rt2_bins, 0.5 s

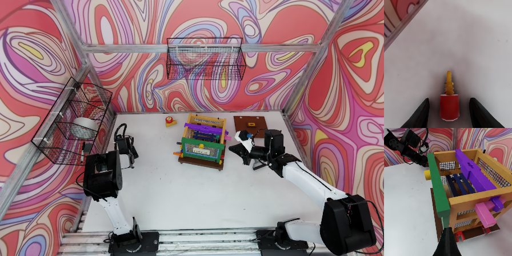R 326 -116 207, 43 82 -38, 89 -47 0, 0. L 428 422 17, 60 33 -73, 49 -87 1, 48. Camera -119 63 905, 63 -1 -77, -2 -100 -1

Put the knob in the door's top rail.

0 129 128 129 128 127 127 255 128 128 128 128 127 128 255
